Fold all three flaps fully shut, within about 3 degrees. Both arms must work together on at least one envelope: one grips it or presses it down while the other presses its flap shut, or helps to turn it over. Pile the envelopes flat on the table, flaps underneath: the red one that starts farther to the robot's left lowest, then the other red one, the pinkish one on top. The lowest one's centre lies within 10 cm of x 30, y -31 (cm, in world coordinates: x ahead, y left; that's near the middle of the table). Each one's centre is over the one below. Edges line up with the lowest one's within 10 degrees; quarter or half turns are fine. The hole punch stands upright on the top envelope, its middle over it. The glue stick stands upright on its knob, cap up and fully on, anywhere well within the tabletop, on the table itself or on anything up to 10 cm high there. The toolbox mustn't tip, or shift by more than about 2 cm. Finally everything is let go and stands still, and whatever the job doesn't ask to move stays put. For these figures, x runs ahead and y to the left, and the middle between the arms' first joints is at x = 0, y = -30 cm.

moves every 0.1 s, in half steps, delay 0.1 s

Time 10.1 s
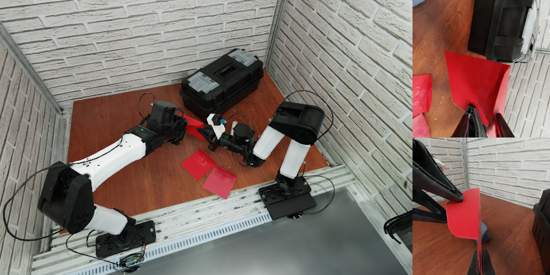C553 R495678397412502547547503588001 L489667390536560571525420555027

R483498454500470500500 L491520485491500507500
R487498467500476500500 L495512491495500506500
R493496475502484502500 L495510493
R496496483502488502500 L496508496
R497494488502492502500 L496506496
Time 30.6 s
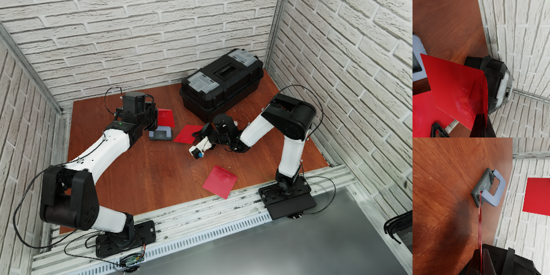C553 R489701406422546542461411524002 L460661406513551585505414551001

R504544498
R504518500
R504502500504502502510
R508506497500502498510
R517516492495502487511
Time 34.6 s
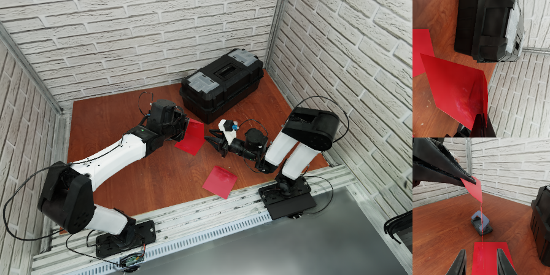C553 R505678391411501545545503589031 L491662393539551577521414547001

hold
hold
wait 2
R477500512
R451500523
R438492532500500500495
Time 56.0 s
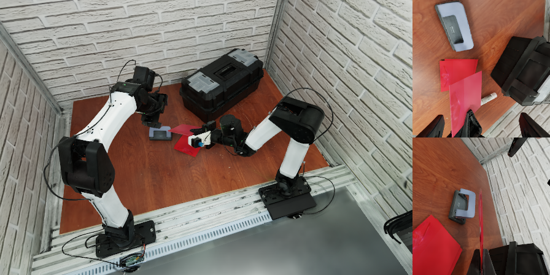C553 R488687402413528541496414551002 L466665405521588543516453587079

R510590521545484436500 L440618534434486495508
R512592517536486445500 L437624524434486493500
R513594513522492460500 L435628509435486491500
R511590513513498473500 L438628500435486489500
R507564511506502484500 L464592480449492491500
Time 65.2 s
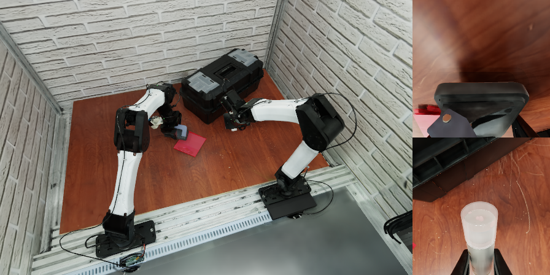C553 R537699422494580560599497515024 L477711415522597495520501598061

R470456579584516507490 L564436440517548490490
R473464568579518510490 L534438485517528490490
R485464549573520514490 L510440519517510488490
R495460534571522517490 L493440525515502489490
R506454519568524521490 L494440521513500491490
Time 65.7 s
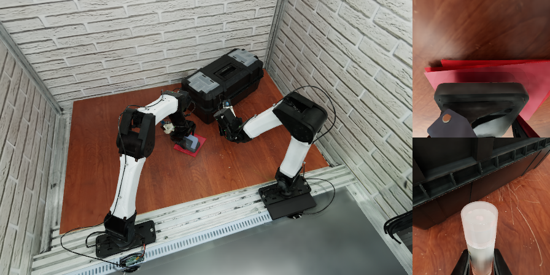C553 R533705429498554584599488510024 L488710402521597490544500590061

R515452508566526525490 L494440517511500491490
R529448495563528529490 L498442516511500491490
R538444486561530530490 L501452512509500493490
R529436493549526529490 L504470504505500494490
R516432506540520526490 L504494498
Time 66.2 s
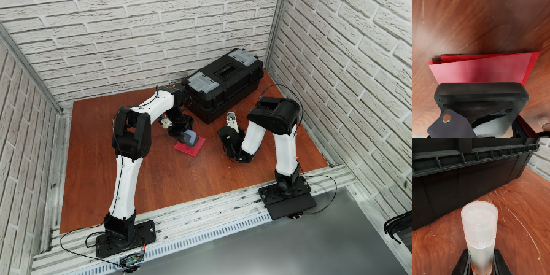C553 R537708425503531595599490500024 L487703405524597496544492590061

R505432515530516525490 L503510494
R505448513520512518490 L500512496
R505464509515510512490 L500512498
R505468507513508509490 L500512500
R503474506509508507490 L500512500
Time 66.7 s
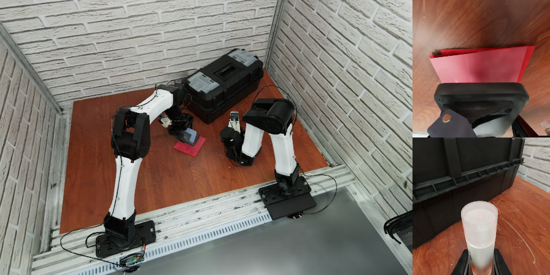C553 R538702426506520598600498494024 L487701404526597496544492590061

R502482504506504505490 L500512500
R500490504 L500512500
R498492502 L500510500
R498494502 L500510500
R498494502 L500510500
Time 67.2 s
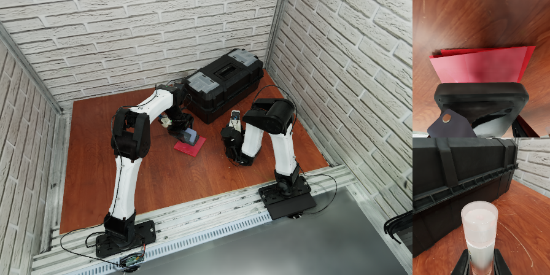C553 R539700426509517598600500491024 L487701404525597496544492590061

R498496502 L500508500
R498498502 L500504500
hold
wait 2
R498520500 L500516500
R498540500 L500534500
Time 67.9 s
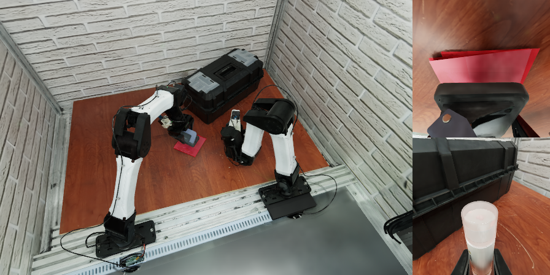C553 R539699426508516598600501491024 L487703404525597495544493590061

R498552500 L500546498
R500558498 L498552496
R500542500 L498548498
R498532500 L498542498
R500520500 L498528498
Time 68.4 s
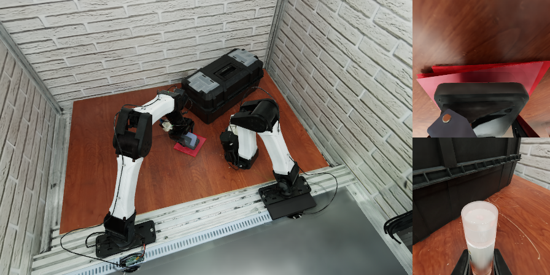C553 R539708426509517598600499491024 L487709404525597496544493590061

R500512500 L498518498
R502508498 L498512498500500502529
R500510498 L497512494498500502529
R500512496 L497512492498500502525
R502514496 L497512492
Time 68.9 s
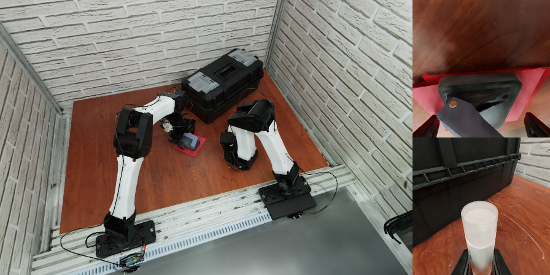C553 R538708427508516598600502491024 L488711405526597497544491590088

R502512498 L497508492
R502510498 L498504496
R500506498500500500531 L492484497
R500504498500500500531 L488466499
R500504498498500500526 L480438500
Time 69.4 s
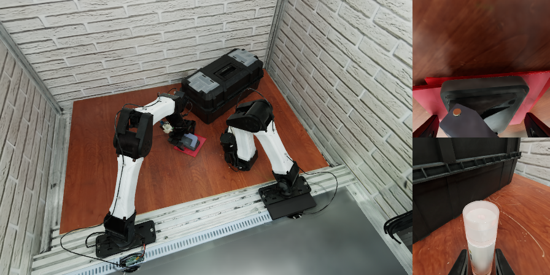C553 R538709426508516598600502491040 L487712404525597496544492590088

L474410503
R500494482 L467378511
R498488462 L461358508
R496474445 L470384499
R498460439 L479420490
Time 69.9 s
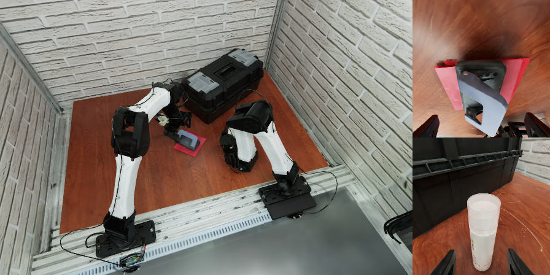C553 R537709423506517598600501493054 L483699407525597496543493590088

R504448438502506500500 L488454481
R513444437500510496500 L493466487
R519464456499510492500 L497466494
R525488476497510490500 L496466498
R529514491498510484500 L498466502506502499500
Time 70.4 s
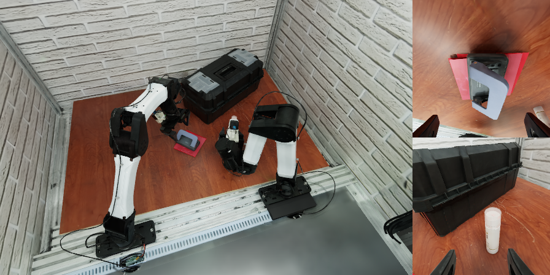C553 R533698413503515599600508496054 L482695405524597493543496590088

R523514494497508486500 L500470504506500499500
R521508496499508490500 L499478506506500499500
R519506496499506492500 L498492502
R512502497500506496500
R508498499 L498508500
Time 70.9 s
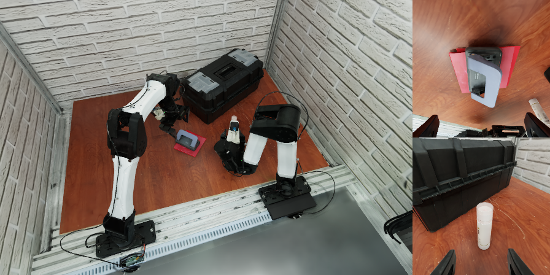C553 R536700412507517598600501493054 L482690405525597496544492590088

R504496500 L498508502
R500496500 L498508500
R498496500 L498508500
R498496500 L500506500
R498496502 L500506500
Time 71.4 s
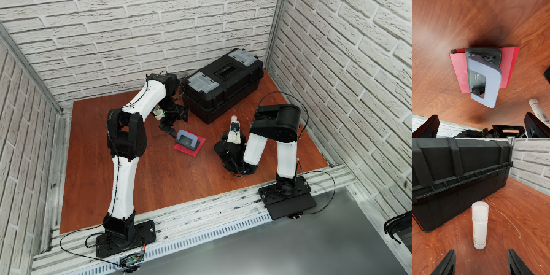C553 R537700412509516598600500491054 L481690405525597496544492590088

R498496502 L500506500
L500506500
L500506500
L500506500
L500506500
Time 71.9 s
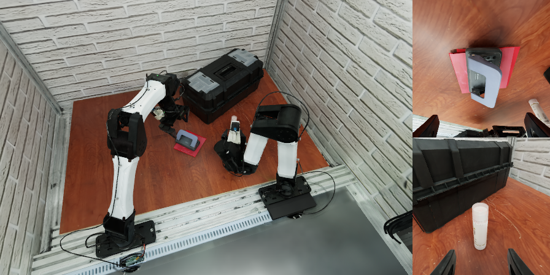C553 R537699412509516598600501491054 L481690405525597496544492590088

L500506500
L500506500
L500506500
L500506500
L500506500
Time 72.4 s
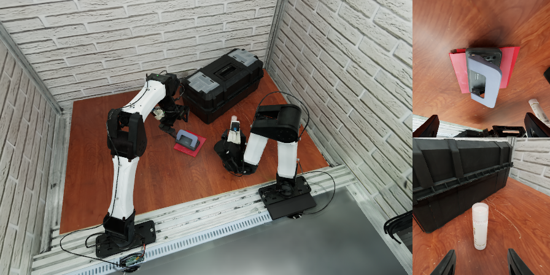C553 R537699412509516598600501491054 L481690405525597496544492590088

L500506500
L500506500
L500506500
L500506500
L500506500
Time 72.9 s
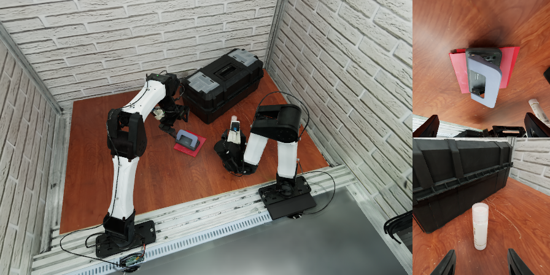C553 R537699412509516598600501491054 L481690406525597496544492590088

done
